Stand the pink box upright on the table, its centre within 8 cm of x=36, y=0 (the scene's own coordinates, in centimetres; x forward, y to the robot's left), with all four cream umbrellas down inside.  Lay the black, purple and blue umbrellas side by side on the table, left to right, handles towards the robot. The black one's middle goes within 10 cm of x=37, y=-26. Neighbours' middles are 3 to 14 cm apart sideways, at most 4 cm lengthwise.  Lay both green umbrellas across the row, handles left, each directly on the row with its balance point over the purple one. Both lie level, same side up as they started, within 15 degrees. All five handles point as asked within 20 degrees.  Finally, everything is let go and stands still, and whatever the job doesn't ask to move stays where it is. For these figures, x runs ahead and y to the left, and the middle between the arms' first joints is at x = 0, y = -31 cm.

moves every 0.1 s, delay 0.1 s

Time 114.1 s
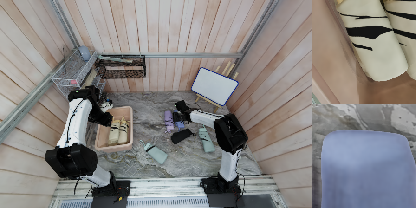C551 R545691375497586551600500507064 L425647334498600507596504471065

R503457465489464484500
R501465464486454480500
R501477462484447479500
R502484459483443479500
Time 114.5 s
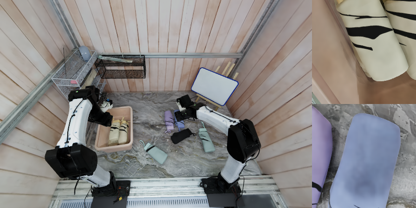C551 R546676368493590543592489536064 L425647334498600507596504471065

R503486458483440482500
R502482459484438486500
R503480460486437490500
R503479460486437493500
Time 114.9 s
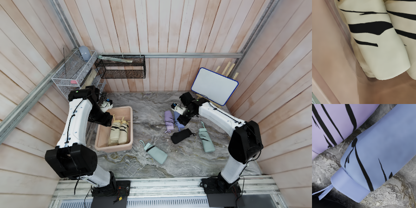C551 R547671357491596525557485581064 L425647334498600507596504471065

R503479459487436496500
R502479459487436498500
R502482460488441501500
R502484462489445503500
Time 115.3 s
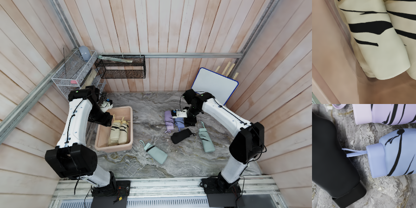C551 R548664348486599508502492600064 L425647334498600507596504471065

R501489468490456503500
R500491474491465504500
R499494482493478503500
R499497488494486502500
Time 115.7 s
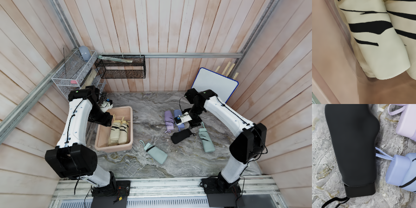C551 R549661341483599496463497593064 L425647334498600507596504471065

R499499492495492502500
R498500494495495501500
R498500495496497501500
R498500495496498501500
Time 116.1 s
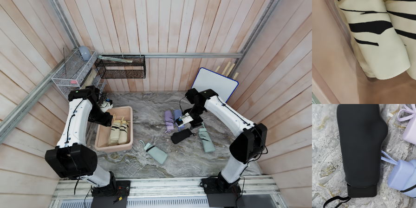C551 R549660340483598494456498590064 L425647334498600507596504471065

R498502496496498501500
R498503497496499500500
R499504498
R500503499
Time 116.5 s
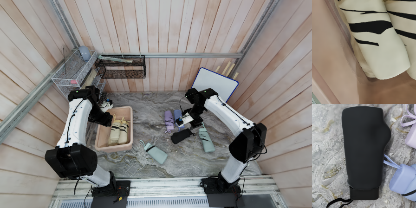C551 R549659339482598491455500589064 L425647334498600507596504471065

hold
hold
hold
hold
R499513501501500499521
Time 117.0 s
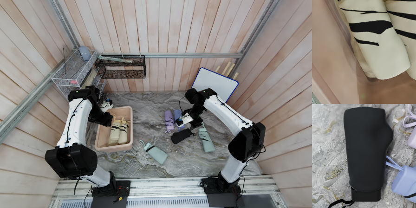C551 R549660338482598490455501589064 L425647334498600507596504471065

R499526501501500498521
R498547501502500496511
R497559505505501495500
R495563509507501496500
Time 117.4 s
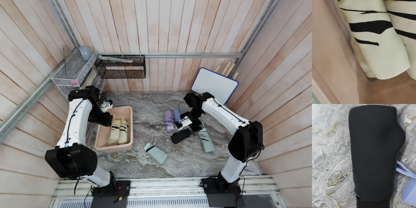C551 R550669336485598486455505589084 L425647334498600507596504471065

R491561513509500497500
R491553514509501498500
R491546514508501499500
R492534512508501500500
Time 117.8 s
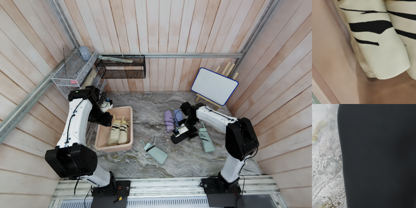C551 R549688336488598487455506589084 L425647334498600507596504471065

R493527510507501500500
R495517508506500499500
R497510506504500499500
R498506504503500499500
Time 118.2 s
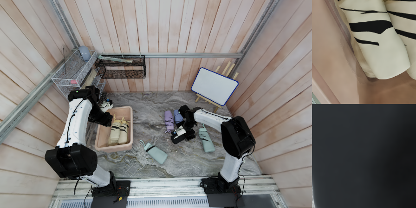C551 R548695338487599491455502589084 L425647334498600507596504471065

R499504502503501498500
R500504501
R500504500
R500503500
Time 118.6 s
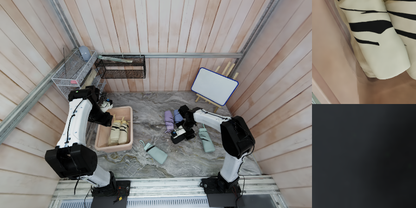C551 R547695338487599492455501589084 L425647334498600507596504471065

hold
hold
hold
hold
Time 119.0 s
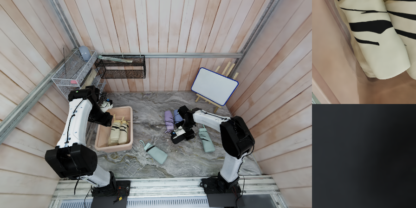C551 R547696339489599494456501590084 L425647334498600507596504471065

hold
hold
R500499499499499501460
R500499499499499501460
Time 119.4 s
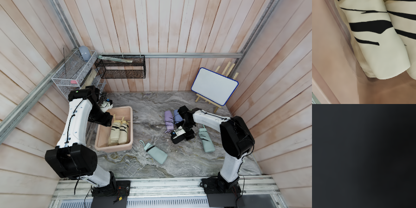C551 R547696338489599494456501590075 L425647334498600507596504471065

R500500499499499501460
R499500500500500501460
R499500500500500501460
R500500500500500501460
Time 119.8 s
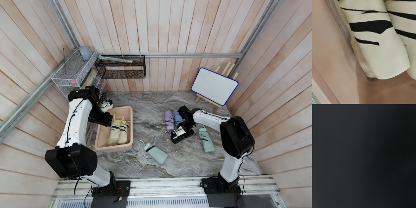C551 R547696338489599494456501590046 L425647334498600507596504471065

R499499500500500501460
hold
R499486500
R500473500
R497449501500503500490
R494426505501506500490
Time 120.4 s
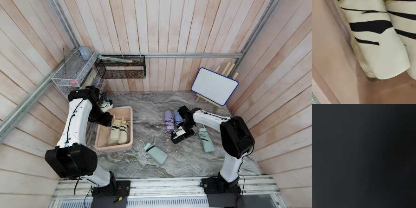C551 R548695338490599492456503590046 L425647334498600507596504471065

R482426513503522500490
R474439514502538498490
R469467513498550496490
R469488515496558495490
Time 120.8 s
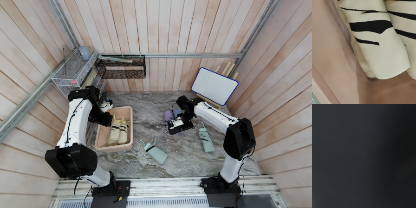C551 R540675344486599499474497596046 L425647334498600507596504471065

R469504520496562496490
R470507523498565497490
R467502527502565499490
R464498531505566500490
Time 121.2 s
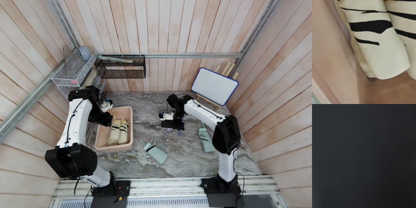C551 R529677349491600500528502596046 L425647334498600507596504471065

R463498532506566502490
R464500532505566503490
R467504530505563503490
R468506529505561503490
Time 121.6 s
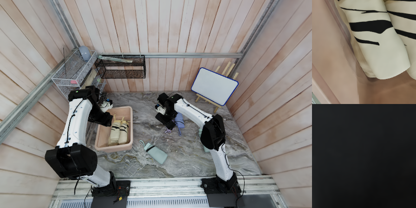C551 R517679357492599507577502564046 L425647334498600507596504471065

R474515524504553502490
R479523521504547501490
R490529514502533498490
R496530511502522497490
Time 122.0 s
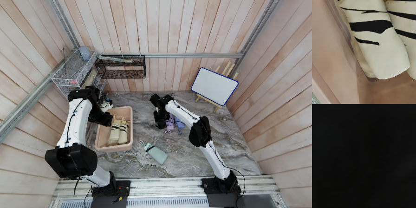C551 R508687362495599510598503521046 L425647334498600507596504471065

R500522509503512497490
R499514510505507498490
R498507511506504499490
R498503512506503499490
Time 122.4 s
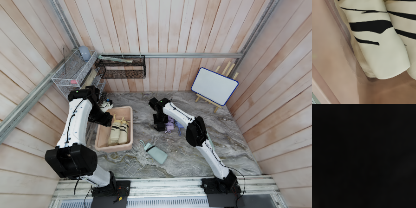C551 R508695362499600507600501509046 L425647334498600507596504471065

R499502510505503498490
R499502509505502498490
R499501509505502498490
R500501509505502498490
